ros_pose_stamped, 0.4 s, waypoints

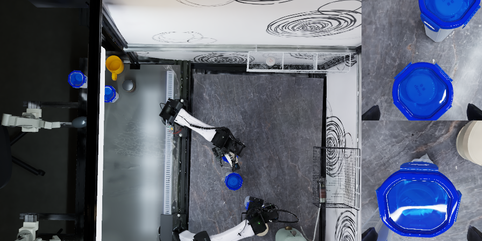R 359 -140 170, 8 3 -100, -22 -97 -4, 93. L 241 135 192, 24 -37 -90, -90 -43 -6, 94. Camera 23 256 2016, -1 2 -100, 100 2 -1
right_pose: {position: {x: 0.3592, y: -0.1399, z: 0.1696}, orientation: {x: -0.993, y: 0.111, z: -0.038, w: 0.018}}
right_gripper: {position: 0.0935}
left_pose: {position: {x: 0.2413, y: 0.1349, z: 0.1923}, orientation: {x: 0.821, y: -0.524, z: 0.206, w: 0.092}}
left_gripper: {position: 0.0942}

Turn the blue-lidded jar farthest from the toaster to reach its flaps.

right_pose: {position: {x: 0.3379, y: -0.1049, z: 0.1985}, orientation: {x: -0.977, y: 0.037, z: -0.208, w: 0.034}}
right_gripper: {position: 0.0946}
left_pose: {position: {x: 0.2428, y: 0.1347, z: 0.1902}, orientation: {x: 0.818, y: -0.529, z: 0.208, w: 0.089}}
left_gripper: {position: 0.0946}
